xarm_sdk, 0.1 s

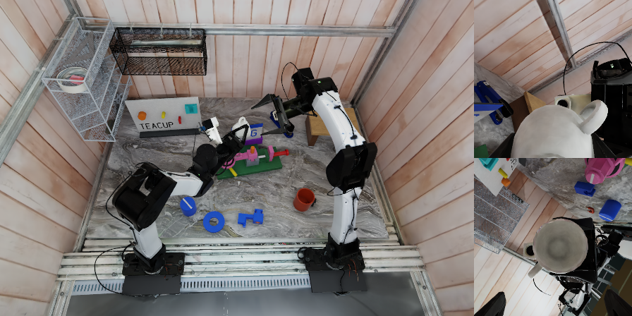R 392 -55 283, -10 90 -42, -77 -33 -54, 89. L 388 4 237, 77 -63 14, -42 -32 85, 61. Camera -180 50 950, 54 -3 -84, -3 -100 2
right.set_servo_cartesian([391.5, -54.7, 282.8, -127.7, 46.9, -23.3])
right.set_gripper_position(804)
left.set_servo_cartesian([388.3, 3.8, 237.2, 80.5, -30.7, 55.7])
left.set_gripper_position(550)

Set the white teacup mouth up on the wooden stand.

right.set_servo_cartesian([390.8, -53.2, 281.5, -127.5, 48.2, -22.9])
right.set_gripper_position(814)
left.set_servo_cartesian([381.7, 4.5, 257.7, 74.2, -29.0, 58.0])
left.set_gripper_position(503)
